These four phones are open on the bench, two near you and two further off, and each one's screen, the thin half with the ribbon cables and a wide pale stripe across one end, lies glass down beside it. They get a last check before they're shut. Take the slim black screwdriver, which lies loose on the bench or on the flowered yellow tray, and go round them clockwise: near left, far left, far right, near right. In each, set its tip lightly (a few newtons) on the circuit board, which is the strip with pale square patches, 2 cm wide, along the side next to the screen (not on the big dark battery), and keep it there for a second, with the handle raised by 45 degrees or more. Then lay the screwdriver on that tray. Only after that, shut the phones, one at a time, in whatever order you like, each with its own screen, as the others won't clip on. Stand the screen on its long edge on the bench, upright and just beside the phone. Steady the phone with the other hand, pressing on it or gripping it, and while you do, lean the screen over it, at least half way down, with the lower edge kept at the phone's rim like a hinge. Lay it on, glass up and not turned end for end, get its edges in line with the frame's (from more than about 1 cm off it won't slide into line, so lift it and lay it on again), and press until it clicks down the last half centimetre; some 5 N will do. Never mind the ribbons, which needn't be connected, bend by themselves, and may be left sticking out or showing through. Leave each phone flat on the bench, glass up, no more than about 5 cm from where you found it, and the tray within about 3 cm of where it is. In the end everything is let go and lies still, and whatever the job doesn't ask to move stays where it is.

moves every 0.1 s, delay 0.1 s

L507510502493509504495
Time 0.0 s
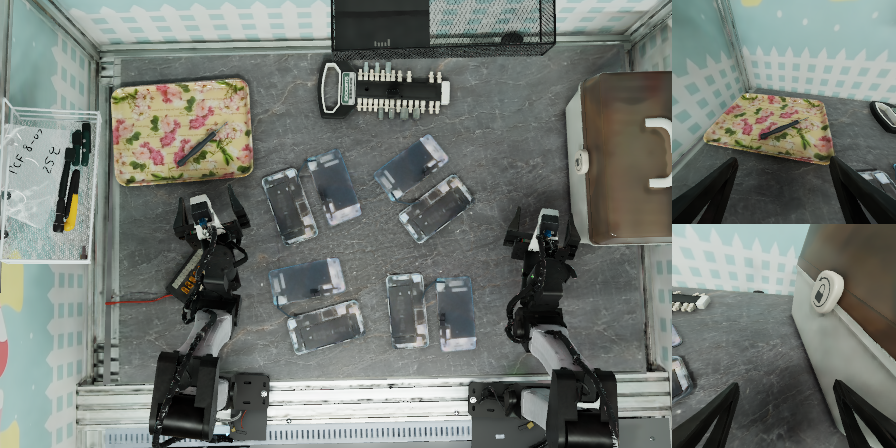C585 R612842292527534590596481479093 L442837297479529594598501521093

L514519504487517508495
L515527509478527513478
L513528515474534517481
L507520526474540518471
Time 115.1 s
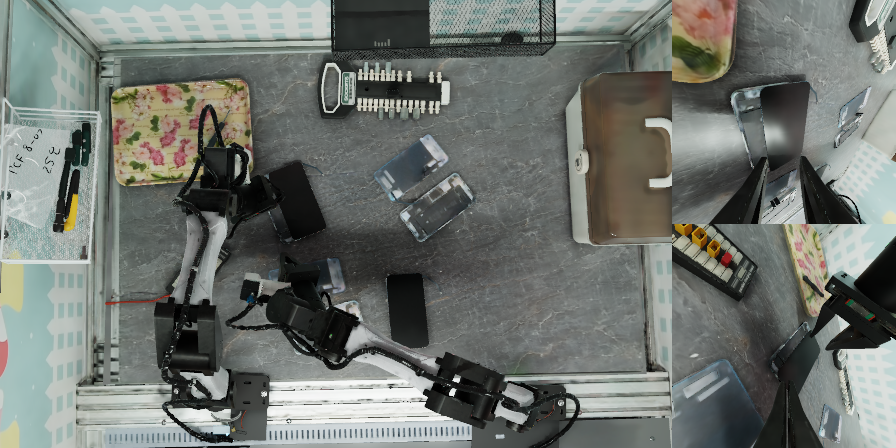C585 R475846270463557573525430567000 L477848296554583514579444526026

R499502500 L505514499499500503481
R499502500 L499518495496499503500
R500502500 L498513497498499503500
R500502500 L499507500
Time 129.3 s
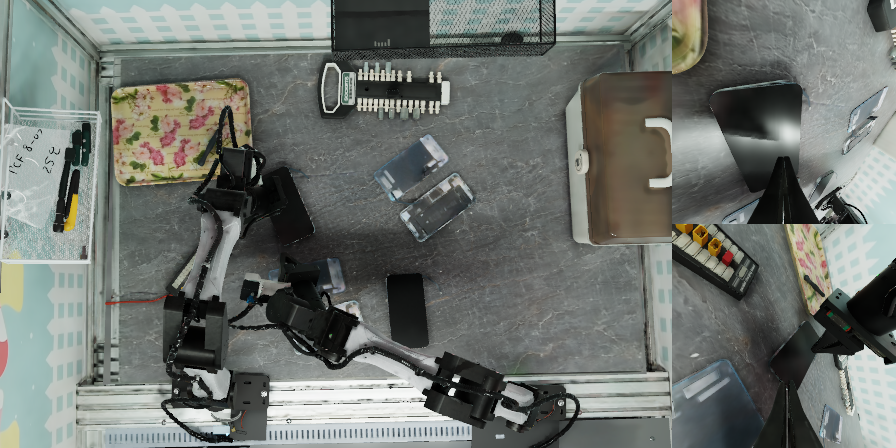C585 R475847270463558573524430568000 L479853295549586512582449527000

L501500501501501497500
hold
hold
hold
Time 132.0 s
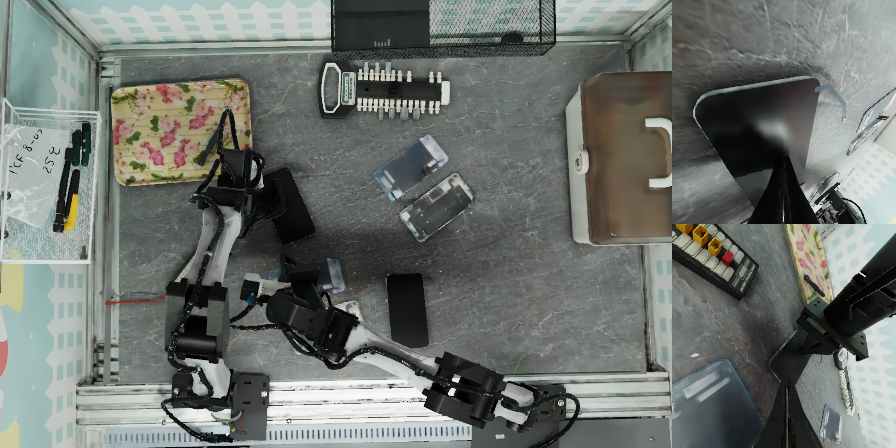C585 R475847270463558573524430568000 L480860294553585507580448529000

L488529484490499510500
L486533483489499511500
L485536481488499512500
L483539479487498513500
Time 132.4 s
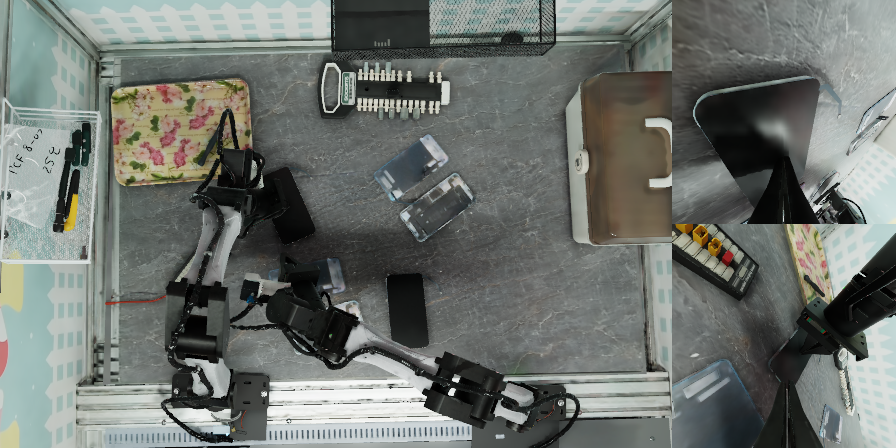C585 R475847270463558573524430568000 L480860294553584507580447529000

L482541477486498514500
L482544475485498514500
L482544475485498514500
L482544475486498514500
L481543474486498515500
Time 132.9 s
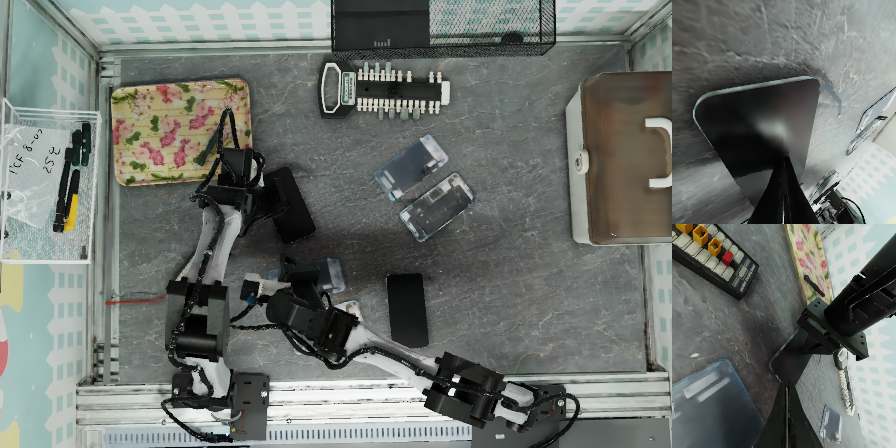C585 R475847270463558573524430568000 L480860294554584507580447529000

L481544474486498514500
L481544474486498514500
L481543474486498515500
L481544474486498515500
L481544474486498515500
R501506491493494498514 L486535478489499512500
R502513483486487496508 L490525483491499508500
R512514476476480494522 L494508490497500505500
R521511472470475493516 L499490497502500501500
R532500474467474494531 L500473493503503500500
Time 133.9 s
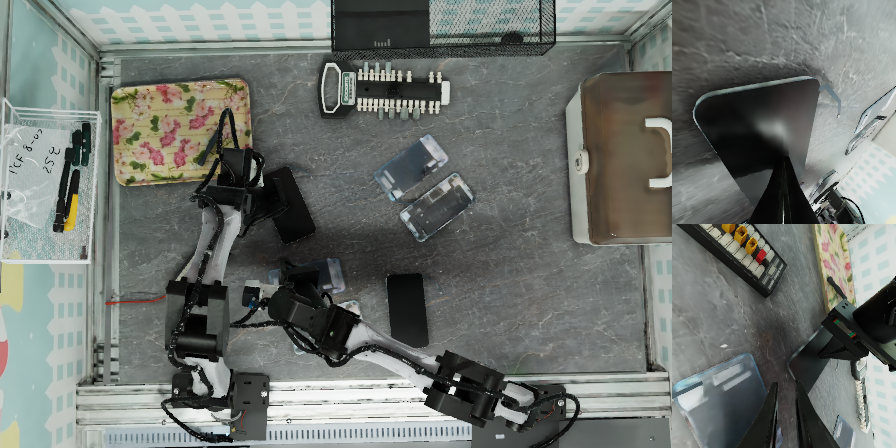C585 R475853264458569559513440579019 L480860294554584507579447529000

R534490473465473496521 L502456489503505499500
R532486475467474497531 L503445482507519494500
R529486478469476498521 L505439478512531488500
R521488485476482499532 L503449473515539481518
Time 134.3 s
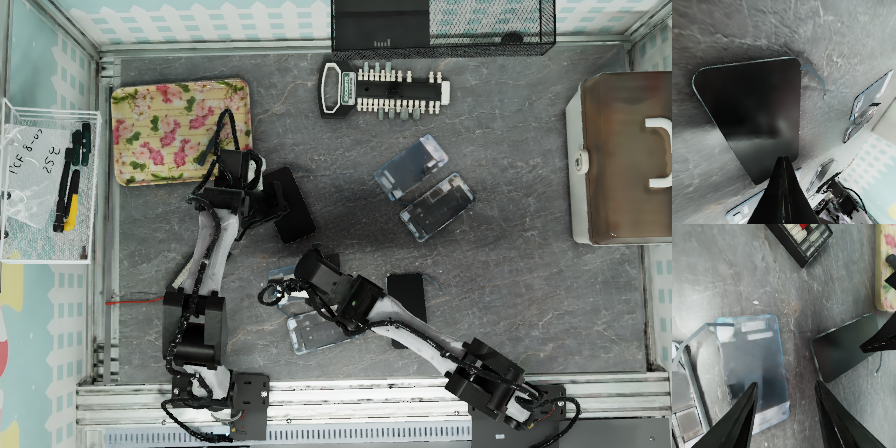C585 R486855260453585526494468595060 L480852291556582504580444520000

R515495491481487499521 L501461465515542478518
R513511487485491496517 L501468461518540474534
R513526484487494494507 L502471461520537471521
R511525483489496494500 L501476461520530470517
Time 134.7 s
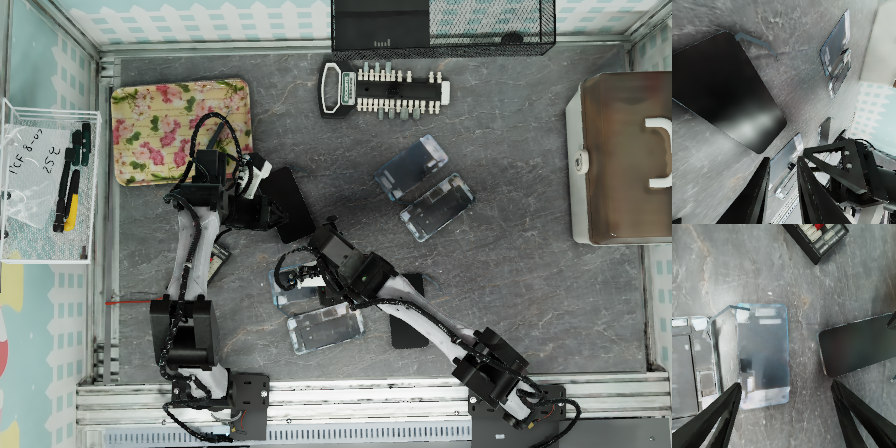C585 R490854260452587508485483597090 L478843284571570493568429482032

R509517486492497496500 L500482459518525471507
R507509489494497497500 L500488466511516477500
R506506490495498498500 L500491476506509483500
R506505491495498498500 L503491486502505489500
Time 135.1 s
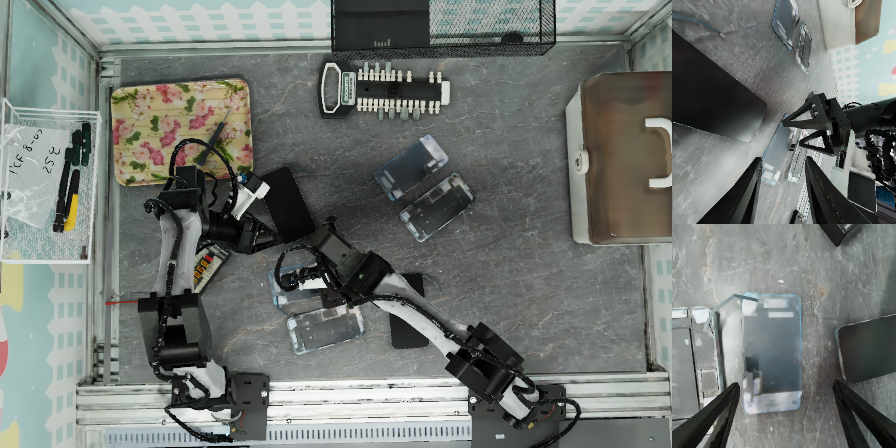C585 R491858258455589504483487598092 L476840275583553486544421458043

R506505491495498498500 L504491490500503493500
R505505491495498498500 L505491493498501495500
R505505491495498498500 L504491494497500496500
R505504493495499498500 L504492494497500497500
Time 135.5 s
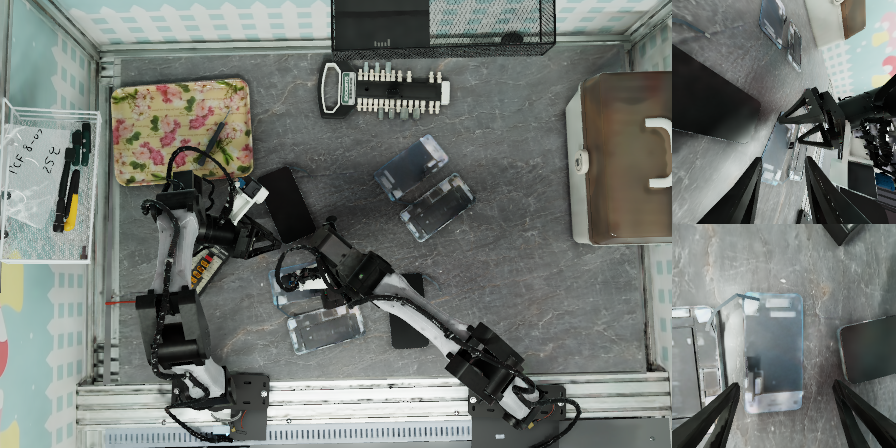C585 R491858257455589502482488598092 L476840274585550485538420453043

R504503495497499499500 L504492493496500497500
R502502498 L503493494496500497500
L503495496497500498500
L502497498
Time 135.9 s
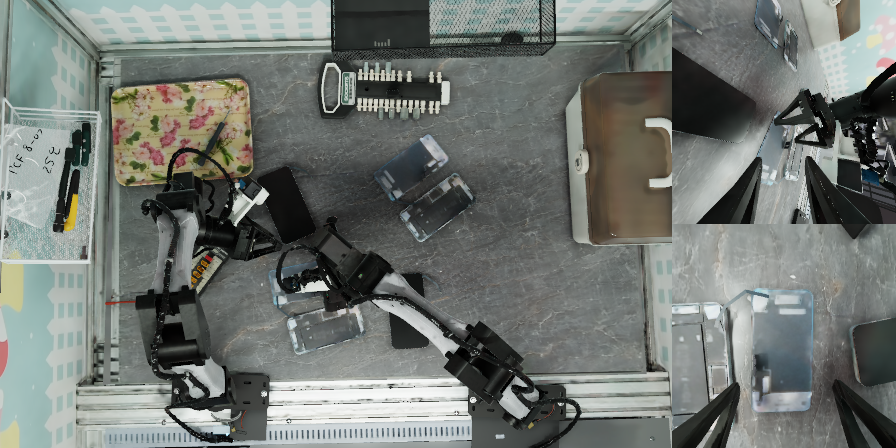C585 R492859255456590499481492598092 L476839272587547484536418455043

hold
hold
hold
hold
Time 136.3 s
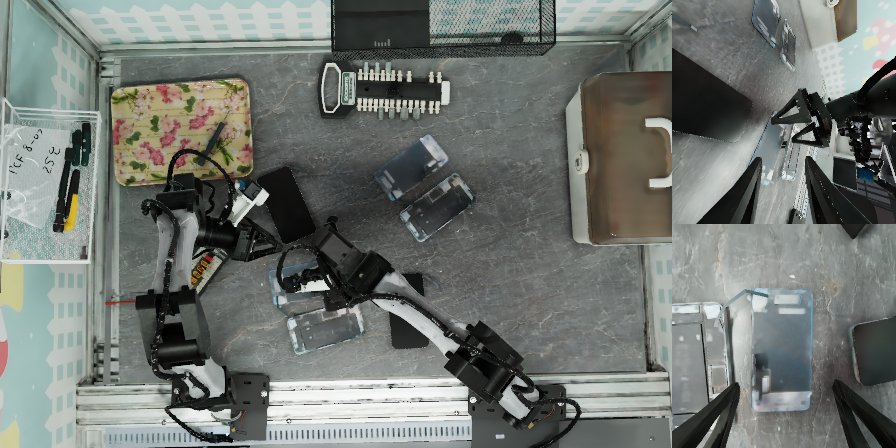C585 R492859255456590499481492598092 L477838272587546483536417456043

R501503500500500499500
R501506500
R501507499499500498500
R502508499
R501508500499500498500
R501507500
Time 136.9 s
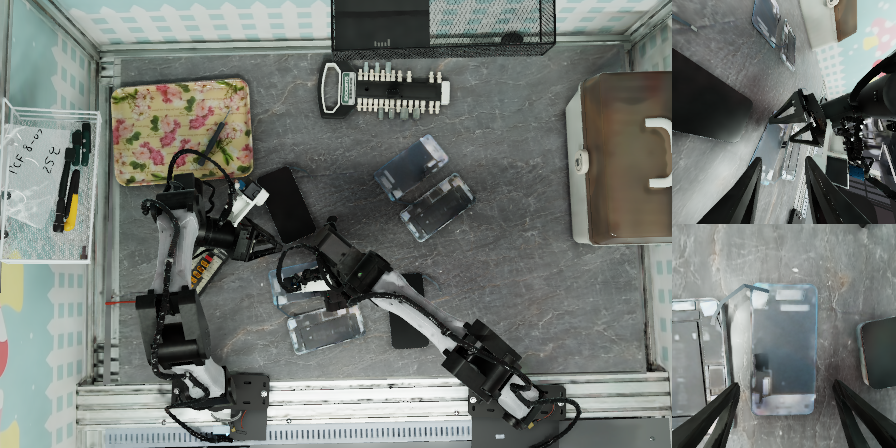C585 R493862255457590498481494598092 L477838272587546483536417456043

R501508500499500498500
R501508500
R501508500499500498500
R501508500
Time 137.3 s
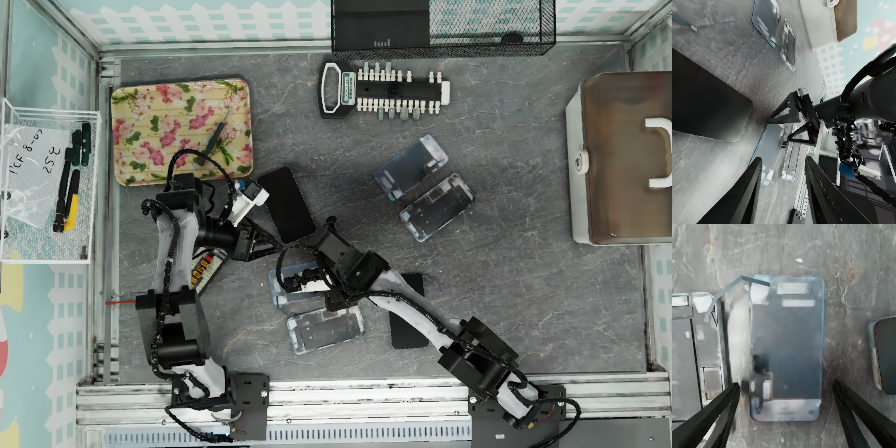C585 R494864254459591496481495598092 L477838272587546483536417456043

R501508500499500498500
R501506500
R501508500499500498500
R502511499
R500500500500500500500
